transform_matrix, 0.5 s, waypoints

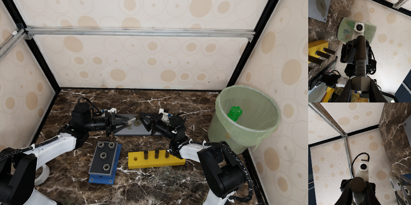R 390 -22 208, 54 84 0, -23 15 -96, 21. L 341 45 229, 19 -98 -11, 34 -4 94, 26. Camera -99 -63 881, 65 -2 -76, 1 -100 3
right matrix: 0.810 -0.225 0.542 0.390 -0.521 0.147 0.841 -0.022 -0.269 -0.963 0.002 0.208; gripper: 0.021
left matrix: 0.921 0.340 0.192 0.341 0.218 -0.040 -0.975 0.045 -0.324 0.940 -0.111 0.229; gripper: 0.026

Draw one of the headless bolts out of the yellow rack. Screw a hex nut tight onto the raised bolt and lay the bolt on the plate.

right matrix: 0.807 -0.299 0.509 0.389 -0.511 0.076 0.856 -0.020 -0.294 -0.951 -0.091 0.211; gripper: 0.011
left matrix: 0.982 0.105 0.157 0.347 0.180 -0.263 -0.948 0.041 -0.058 0.959 -0.277 0.230; gripper: 0.016
